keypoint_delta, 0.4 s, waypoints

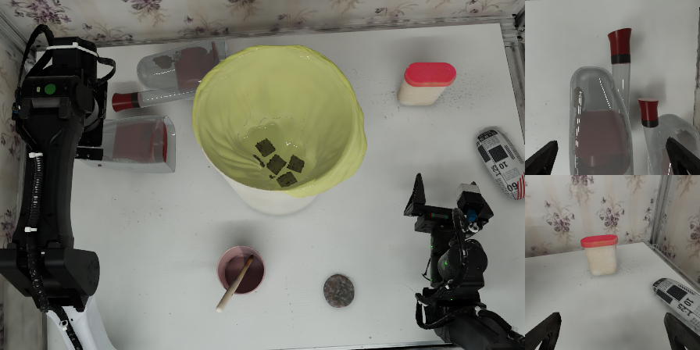R 317 884 214, 13 16 98, 99 3 -14, 96. L -355 845 329, -26 95 19, 4 -19 98, 96. Camera 1013, -3 97 26, 100 3 0

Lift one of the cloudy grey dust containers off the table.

L491518504496507487507498486
